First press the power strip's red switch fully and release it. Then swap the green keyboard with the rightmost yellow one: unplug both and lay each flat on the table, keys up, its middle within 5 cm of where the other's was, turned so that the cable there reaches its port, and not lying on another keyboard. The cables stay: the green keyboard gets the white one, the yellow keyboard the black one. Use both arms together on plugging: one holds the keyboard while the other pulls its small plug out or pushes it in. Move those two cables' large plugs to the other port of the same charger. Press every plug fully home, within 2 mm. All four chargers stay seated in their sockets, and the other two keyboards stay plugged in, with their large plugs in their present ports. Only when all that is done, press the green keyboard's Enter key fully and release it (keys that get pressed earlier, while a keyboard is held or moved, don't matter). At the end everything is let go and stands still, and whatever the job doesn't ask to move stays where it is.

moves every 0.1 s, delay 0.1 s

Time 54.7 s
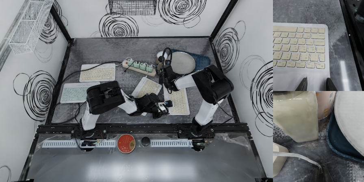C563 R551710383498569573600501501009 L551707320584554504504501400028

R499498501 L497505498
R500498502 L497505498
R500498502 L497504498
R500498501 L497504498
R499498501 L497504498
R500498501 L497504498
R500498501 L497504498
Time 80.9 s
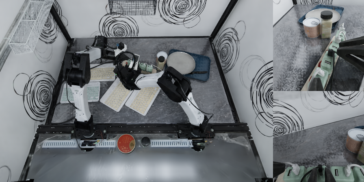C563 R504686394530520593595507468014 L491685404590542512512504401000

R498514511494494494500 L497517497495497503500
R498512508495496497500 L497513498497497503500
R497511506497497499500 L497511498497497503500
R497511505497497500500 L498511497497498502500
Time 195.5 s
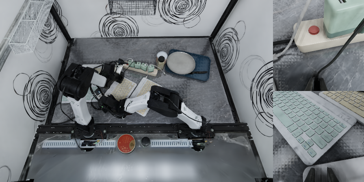C563 R448710337437557553564501576021 L478709391539567564585500448008

R498497497514501516500 L501498502502500499492
R498499498510502511500 L502498503503500498492
R501507498504500502500 L502497502505500497492
R504516496501499496500 L502497502507500496492
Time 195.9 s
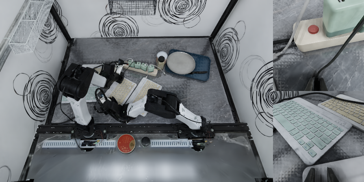C563 R448710337432542560566501575021 L478708390539566564585500448008

R508522496499498493500 L500498503506500496492
R512528496499499490500 L498499505505500497492
R516534498498499487500 L500500504504500498492
R520540499498500485500 L502501503503500499492
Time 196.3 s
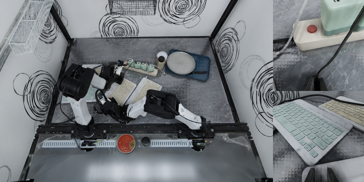C563 R447710337431540560566501575021 L478708389541563566585500448008

R520540498498499485500 L503502502
R520539498498499485500 L504502500
R519539498497499485500 L501503502
R520539498497500485500 L497504503
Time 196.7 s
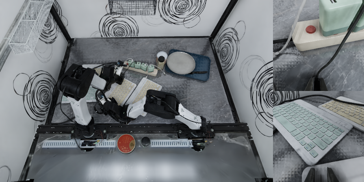C563 R447710337431540560566501575021 L479708389541562567585500448008

R520539498497500485500 L494505504
R520539498497500485500 L494505504
R520539498497499485500 L496506503
R520539498497499485500 L497506502
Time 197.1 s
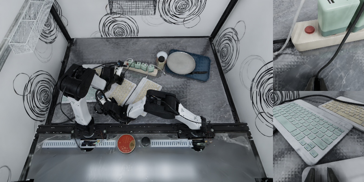C563 R447710337431540560566501575021 L479708389542562567585499447008

R520539498497500485500 L499507500
R520539498497500485500 L500507499
R520539498497500485500 L498507500
R520539498497499485500 L495508501
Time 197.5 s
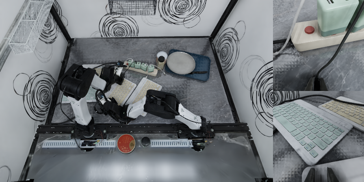C563 R447710337431540560566501575021 L479708389542561567585500447008

R516533498498499487500 L493508502
R513527498498499490500 L492508502
R510521499499499492500 L494508501
R507515499499499494500 L495507499
